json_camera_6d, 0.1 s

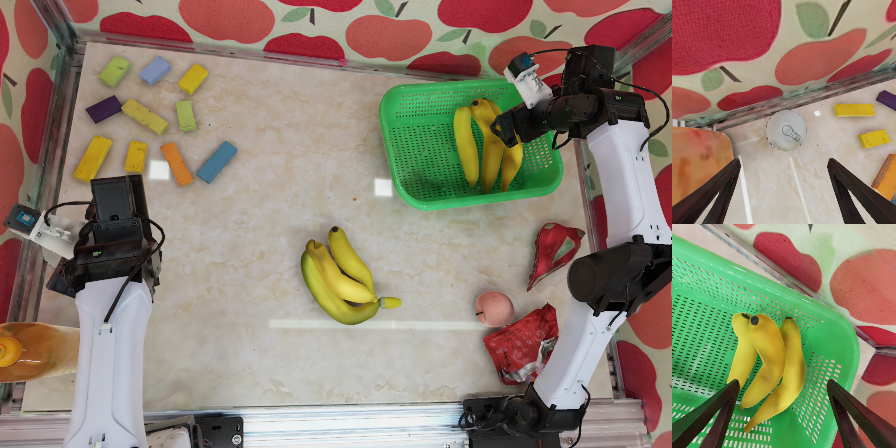R 356 -213 888, -22 -18 96, 87 -48 11, 88. L -387 36 666, -76 -2 65, 29 -90 32, 89. Camera 849, 19 -26 -95
{"right": {"position": [0.356, -0.213, 0.888], "rotation": [-0.443, -0.857, -0.264, 0.869, -0.482, 0.106], "gripper": 0.088}, "left": {"position": [-0.387, 0.036, 0.666], "rotation": [-0.577, -0.433, -0.693, 0.294, -0.901, 0.319], "gripper": 0.089}}

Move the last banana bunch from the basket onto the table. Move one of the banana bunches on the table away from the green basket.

{"right": {"position": [0.356, -0.212, 0.888], "rotation": [-0.442, -0.856, -0.266, 0.870, -0.482, 0.105], "gripper": 0.089}, "left": {"position": [-0.387, 0.036, 0.666], "rotation": [-0.577, -0.433, -0.693, 0.294, -0.901, 0.319], "gripper": 0.089}}
